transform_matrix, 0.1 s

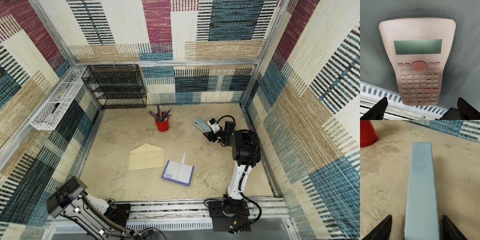R 465 -259 29, 65 57 -50, 64 -77 -4, 64. L -143 109 61, -1 1 -100, -44 90 1, 92. Camera -132 -74 906, 63 1 -78, -2 -100 -2
right matrix: 0.408 0.638 0.653 0.465 0.289 -0.769 0.570 -0.259 0.866 -0.044 -0.498 0.029; gripper: 0.064
left matrix: -0.899 -0.438 -0.008 -0.143 -0.438 0.899 0.007 0.109 0.004 0.010 -1.000 0.061; gripper: 0.092

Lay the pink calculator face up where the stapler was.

right matrix: 0.370 0.645 0.669 0.458 0.294 -0.764 0.574 -0.265 0.881 -0.015 -0.473 0.095; gripper: 0.065
left matrix: -0.898 -0.440 -0.003 -0.142 -0.440 0.898 0.005 0.110 0.001 0.006 -1.000 0.061; gripper: 0.093
